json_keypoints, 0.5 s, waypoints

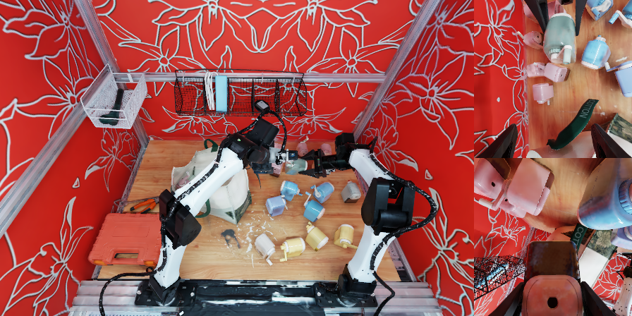R 434 -202 176, 24 82 -51, -94 7 -33, 54. L 391 -53 271, 51 -41 -75, -82 3 -57, 74. Camera -135 67 880, 65 0 -76, 0 -100 0
{"right": {"points": [405.1, -301.3, 237.5, 468.8, -204.8, 188.4, 399.1, -199.8, 163.8]}, "left": {"points": [329.8, -3.1, 361.7, 352.6, -51.2, 244.5, 429.4, -54.1, 297.9]}}

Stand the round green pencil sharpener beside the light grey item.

{"right": {"points": [289.8, -405.9, 269.3, 354.2, -339.3, 191.2, 323.6, -324.4, 186.2]}, "left": {"points": [295.8, 89.9, 456.0, 354.6, 71.2, 342.8, 412.6, 53.9, 415.1]}}
